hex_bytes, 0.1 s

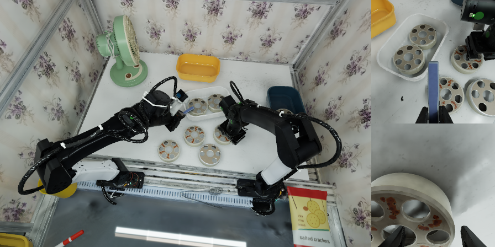R 206 863 406, -1 100 0, 66 1 -75, 57. L -14 687 425, 62 62 48, 62 0 -79, 10. Camera 894, 0 87 49, 100 0 0

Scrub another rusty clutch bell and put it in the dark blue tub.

8077F77F480080980DD12800800800800800800FFF
